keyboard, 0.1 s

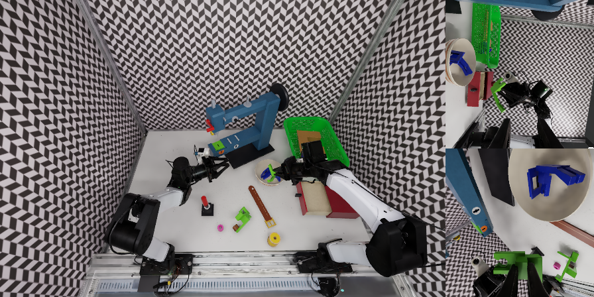R 216 699 434, -60 70 38, 35 66 -67, 12. L 2 647 445, 93 -2 37, -6 -100 8, 27. Camera 884, -1 78 63, 100 2 0

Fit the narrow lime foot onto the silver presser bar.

R> a11 r4 w4 i2 q3 j3 x12 L> x1
